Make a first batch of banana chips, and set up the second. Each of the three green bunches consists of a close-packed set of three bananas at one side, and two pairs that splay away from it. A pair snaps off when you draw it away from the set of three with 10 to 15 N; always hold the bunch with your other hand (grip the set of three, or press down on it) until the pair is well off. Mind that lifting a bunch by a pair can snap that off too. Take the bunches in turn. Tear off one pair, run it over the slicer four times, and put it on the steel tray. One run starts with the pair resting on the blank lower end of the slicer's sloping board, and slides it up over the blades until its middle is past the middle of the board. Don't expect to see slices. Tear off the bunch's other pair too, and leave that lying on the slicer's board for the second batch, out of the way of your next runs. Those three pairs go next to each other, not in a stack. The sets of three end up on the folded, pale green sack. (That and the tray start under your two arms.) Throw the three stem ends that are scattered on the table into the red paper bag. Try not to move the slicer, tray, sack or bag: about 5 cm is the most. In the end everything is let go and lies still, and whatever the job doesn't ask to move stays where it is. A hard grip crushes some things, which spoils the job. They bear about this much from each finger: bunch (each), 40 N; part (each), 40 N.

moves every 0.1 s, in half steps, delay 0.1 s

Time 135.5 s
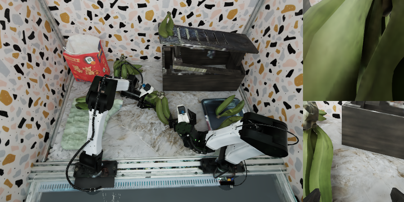C555 R535687362482526595595481524092 L510699385593527474477488403060

R404512467505458496500
R430496480505472504500
R447480487504480511500
R455472493504486515500
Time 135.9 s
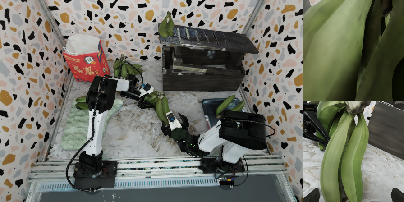C555 R528692359472528592590473535092 L510699385593527474477488403060

R460474493504486515500
R462478494502488514500
R465480493502488514500
R471484495500490510500
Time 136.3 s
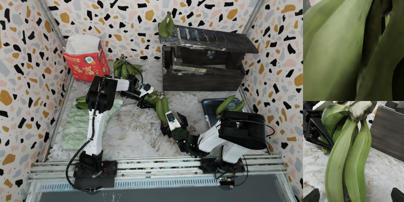C555 R526690359468525591590476538092 L510699385593527474477488403060

R482490497501494506500
R491496498
R496498499
hold
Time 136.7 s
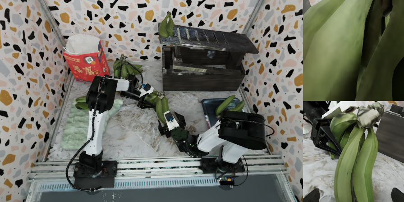C555 R523689358465524590589479540092 L510699385593527474477488403060

hold
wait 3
R494500508501498506500
R486498515503494512500
R483514529502494514500
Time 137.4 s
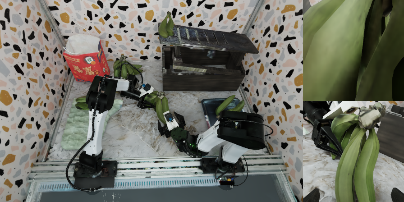C555 R522690358463524590588479542092 L510699385593527474477488403060

R483522542502494514500
R484526551503496510500
R484522551502498507500
R486510545502500507500
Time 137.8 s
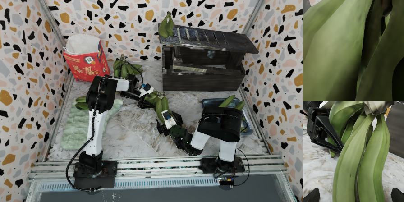C555 R521697365463525589588480542092 L510699385593527474477488403060

R490504540502500507500
R496500525501500506494
R502500514500500503494
R504498505500500503493
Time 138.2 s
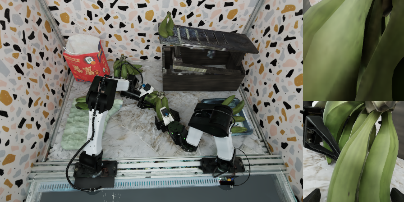C555 R519698370462524590589481542086 L510699385593527474477488403060

R504498505
R504498505
R504498505
R505498504
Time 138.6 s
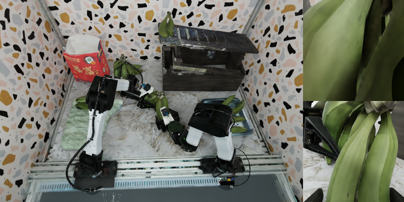C555 R519698370463523590589482542083 L510699385593527474477488403060

R503498502
R504500501500500500494
R504502501501500498494
hold
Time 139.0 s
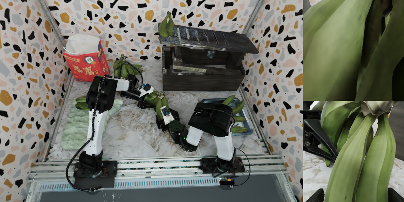C555 R519697371463523590589482541079 L510699385593527474477488403060

R500502497
R500502497
R500502497
R500502497498500499494
R500502497498500499494
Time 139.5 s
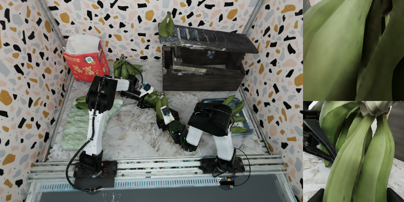C555 R519697371463522590589482541076 L510699385593527474477489403060

R501502498498500499489
R503502500498500499494
R503502500498500499489
R501502498498500499494
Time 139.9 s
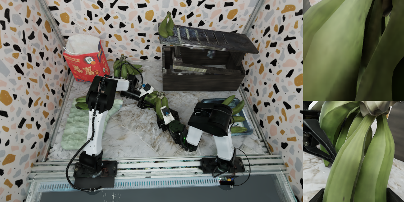C555 R519697371463522590589482541074 L510699385593527474477489403060

R501502498498500499494
R501502498498500499494
R501502498498500499504
hold
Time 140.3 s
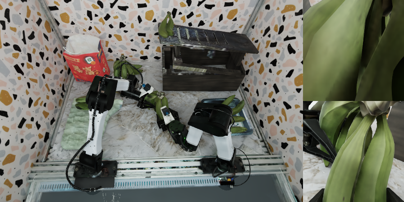C555 R519697371463522590589482541074 L510699385593527474477489403060

hold
hold
hold
R521504496500506497500
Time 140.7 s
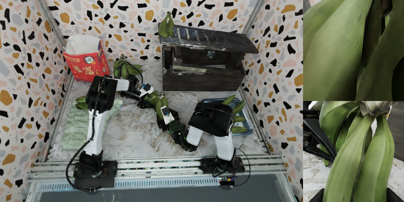C555 R520697371463523590589482541074 L510699385593527474476489403060

R542504491502512494500
R559506485502516491500
R576506482502524487500
R574480476506524489500
R558444466512518497500
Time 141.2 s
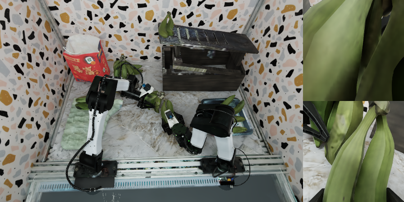C555 R528702367468530590588474539074 L511699385593527474477488404060

R540420457516510505500
R519402462519506515500
R503402472517504523500
R499410482516504525500
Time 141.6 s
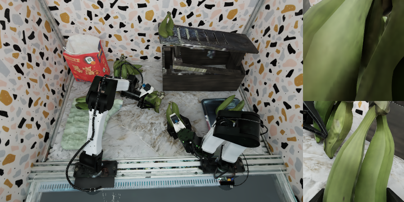C555 R533691357467525591587472540074 L511699385593527474477488404060

R502442494513506520500
R502464501509508514500
R502474507507508510500
R500470507508508513500
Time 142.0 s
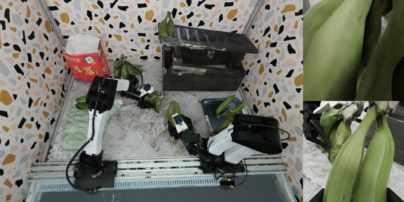C555 R534688356466523591588473540074 L511699385593527474477488404060

R497468508508508513500
R497466508509508514500
R495466506508506516500
R492468507506504515500
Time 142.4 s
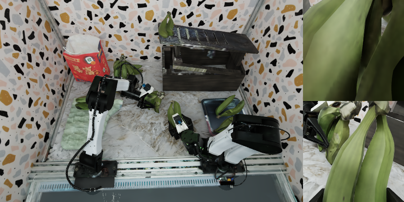C555 R535687356468522592589473537074 L511699385593527474477488404060

R491474506506502512500
R490480503504500511500
R492484501502500507500
R494492501
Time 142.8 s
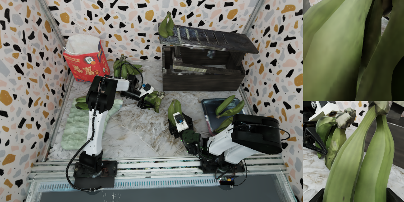C555 R534684357468517593591478535074 L511699385593527474477488404060

hold
R498504499
R501508498
R501508498
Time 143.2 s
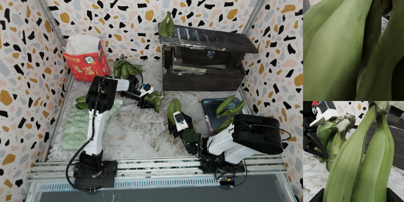C555 R533683357468517593591479535074 L511699385593527474477488404060

R500506500
R500504500
hold
hold
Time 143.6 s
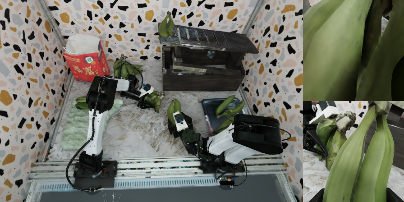C555 R534684357468518593591477535074 L511699385593527474477488404060

hold
hold
R500500507495498496500 L500476497497500500500
R504498515492496491500 L499452492493500502500
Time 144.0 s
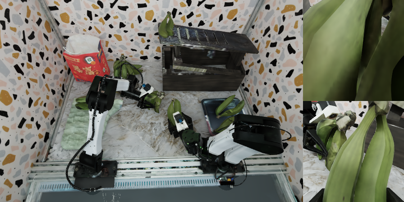C555 R533684356468518593590477536074 L511699385593527474477488404060

R509472534486498495500 L492410494498498506500
R514452551484500498500 L484372498506494509500
R516424568484502505500 L443368492529482525500
R514412574483502509500 L406384481545472539500
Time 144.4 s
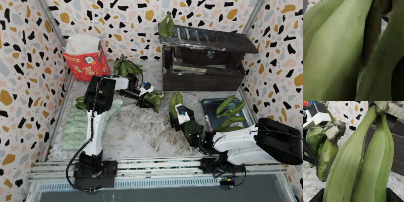C555 R536671365470519593593483534074 L509689383591533475478488403060

R514410581480502513500 L371426462544462551500
R513408582481502515500 L359462464542458554500
R510408586481502515500 L361484465540458556500
R511404588482500517500 L363488466543460555500
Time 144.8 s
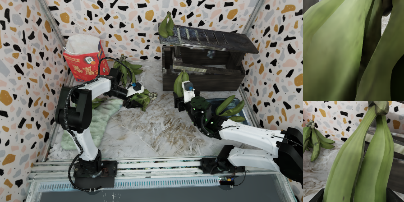C555 R540654379474520595596493528074 L490680373584554497495502400060

R507408593482500517500 L362484473548462556500
R506412598482500517500 L360480476550464556500
R503418602482498514500 L356484484549464557500
R503418608484498515500 L354488487548464559500
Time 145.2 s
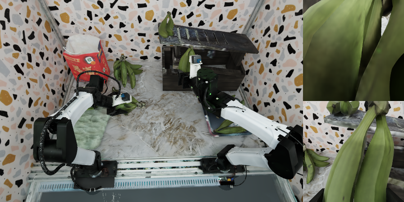C555 R544632398478522595597503522074 L467677364563573529512527405060

R501422614485496514500 L351490498548464559500
R499428617484496511500 L348486505550464560500
R493440625486492509500 L345482518554464561500
R489452630488490506500 L343476529557464564500
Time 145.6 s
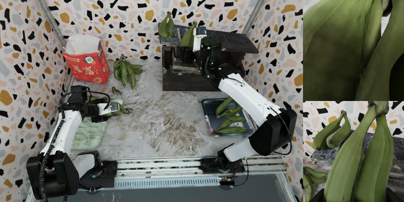C555 R546617418478525594597510520074 L445679359535577552519549415060

R485474629490486500500 L337466539562462564500
R482492627492484497500 L331456547565462567500
R480508605496486495500 L333452549562462567500
R483514585499488494500 L337450547560462566500
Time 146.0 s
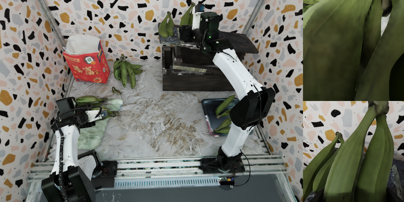C555 R545611440475527593597511523074 L424682359505571571518569430060

R487512548498490496500 L368458538547468553500
R492502524501492498500 L393462529536472542500
R498492509503494500500 L424450530529482532500
R500488507504496501500 L441444531526486525500
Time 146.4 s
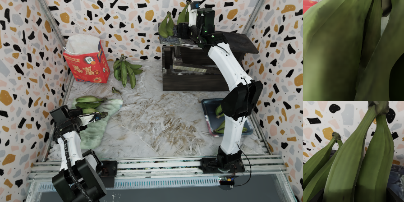C555 R543615445472531591596509526074 L411687359488564576515577438060

R501486508506498502500 L453440529526488522500
R501486508506498502500 L459442527523490520500
R501490508506498502500 L462446524521490519500
R498492509506498502500 L463446522519490517500
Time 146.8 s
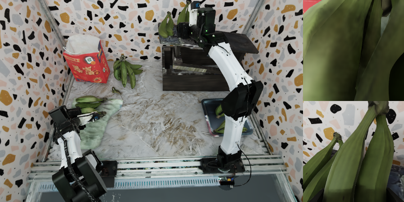C555 R543614445472531591596510527074 L410686360486562577513579440060

R497492508 L466448522519490517500
R495496506 L471454521518492513500
R498498503 L478458519516494512500
L484466515512496507500
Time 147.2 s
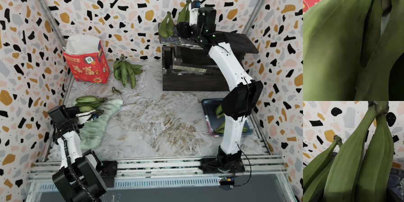C555 R543613446471528591596510528074 L407683362481557580511582444060

L490472510509496504500
L494480508506498502500
R500504500 L496486505
R500506500 L500494503
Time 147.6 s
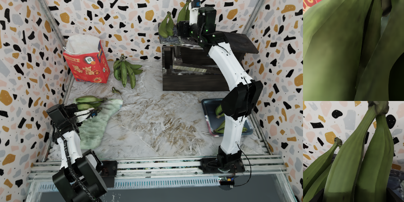C555 R543612446471527592596510528074 L405679363478554581510584447060

R500506500
R500506500
R500506500
R500506500
R500504500
R500504500
R504526498485506496500 L498508503505500504500
R508548499475512493500 L494514508508500506500
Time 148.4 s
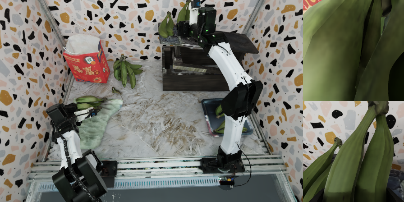C555 R543613446471528591596510528074 L405679363478553582510585448060

R502550507472514494500 L494540508508500506500
R499542512474514495500 L498570503
R496536509484512498500 L502586497
R490534500490508500500 L504574495498502499500
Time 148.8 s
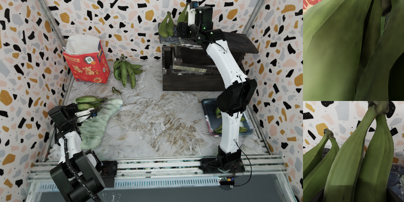C555 R544618450476537590597509522074 L404686364477552583509586449060

R488544489490506500500 L506558495498502499500
R491544486490504500500 L508552493497502498500
R495518484497504500514 L507540490498502499514
R496514482496502499510 L508534489497502498512
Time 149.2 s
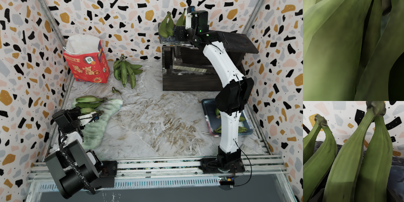C555 R543624450478540589597510520078 L404691365477551583509586449064

R496512482493502500505 L511534486495502496507
R497510480493502500500 L515544481490502493500
R497512480491502498500 L515542481490502493500
R499514479491502498500 L515542481489502492500
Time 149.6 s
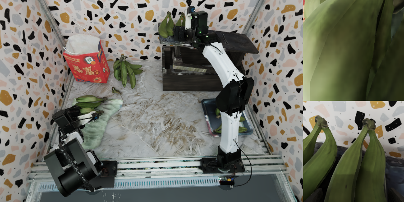C555 R542624451478538590597510520083 L404691365476549584508587452072

R497512480491500498500 L516540482488502493500
R509502469487502498500 L527542465483504489500
R520492460484502495500 L536546449479506484500
R522464449485500496500 L544534433478506483500
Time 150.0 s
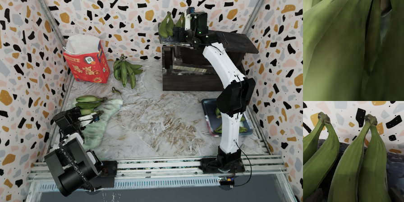C555 R543625447478542588598510519083 L405692363477550583509586450072

R521434443492500497500 L548526423479508481500
R513410440502492497500 L548518421479506481500
R504406438508486493500 L543518420480502480500
R481448435510462480495 L556508430479500471500
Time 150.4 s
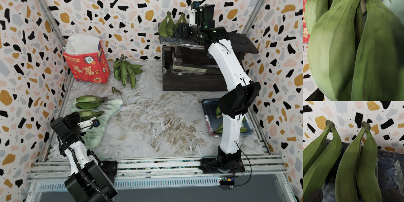C555 R545612439478541588598509520083 L408690353477552582511585449072

R460490434511440466495 L566492440479500464500
R448534433508428456493 L574450476482490451494
R445546440509426454495 L576422502486478436494
R448548446511426456493 L592420547486480429493
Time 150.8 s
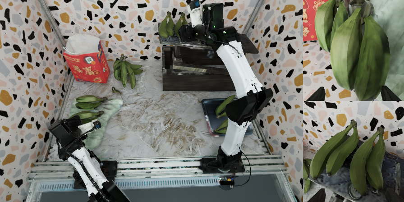C555 R541611427462544581589493546074 L417680351486556582522582448066

R451544445511426458500 L586444565480478424500
R452544438513426460494 L573476588473476427500
R453550429513428460500 L555476607477472437500
R453562419510428460500 L541468621486472446500
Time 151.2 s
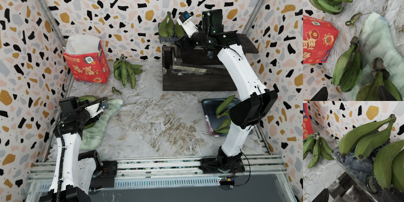C555 R535617419447549569566474570067 L433672366508567574550562439063

R450568414509428459500 L539460630490474450500
R445576410509426459495 L538458632493474452500
R446582409507426460495 L543460635493478452500
R449586406506428459495 L544468634493480452495
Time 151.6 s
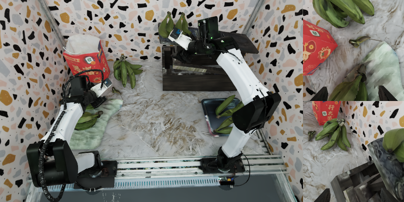C555 R528626407437557553534459585062 L439668388517568571569544442063

R450586404506428459500 L545474632491482453495
R451586400505428461500 L547474633491482453500
R452590398505428461500 L546474635489482454500
R455592398505430461500 L546478635489482454500
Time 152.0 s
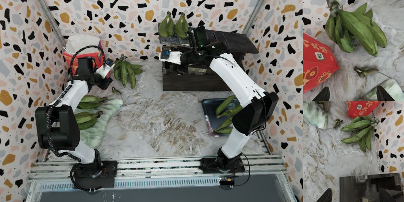C555 R519638394436568535496452587060 L445665412526565571581525448058

R456594396505430461500 L544482631488484456500
R457596397503432460495 L541490624487486460500
R459600401504434458495 L540494616487488465500
R461602405501440458500 L534500591488490473500
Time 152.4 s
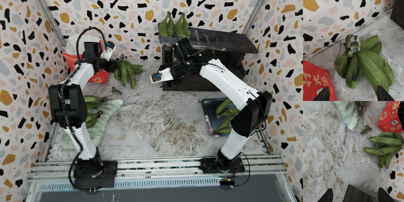C555 R510648378439577518459450576055 L450661436533558574588508454058

R463612409499444459500 L529504567489494482500
R471608425494456465500 L520512530487496490500
R479598439491466468500 L514516508488498496500
R494572465490480477500 L510520493487500500500
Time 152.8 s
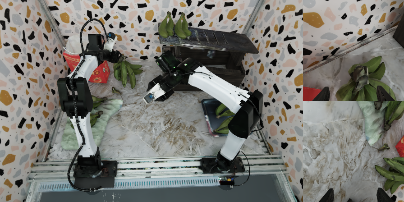C555 R502658365447585506435455561055 L452659446536555575590501457058

R502552481489488482500 L510520490487500500500
R510544490488494486500 L509520492489500502500
R512542491488496486500 L510518493489500502500
R510538493488496489500 L509518494492500501500
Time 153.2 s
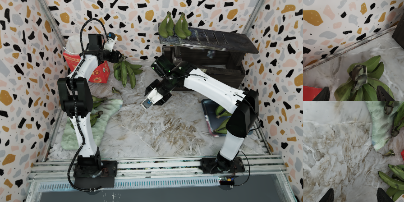C555 R501660364449586505432456558055 L453659445536557574590500456058

R510538493487496488500 L504516495493500502500
R509534492488498489500 L497514498
R504522491490498493500 L493508500
R502504494 L493502502
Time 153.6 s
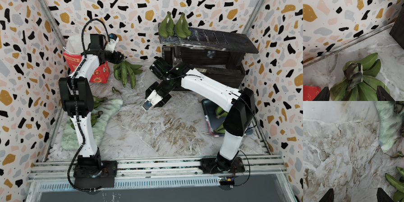C555 R502665363455589500429463560055 L454662444536560572590498456058

R500496497 L495496504
R497494498 L495494504
R496494499 L496496502
R496494499
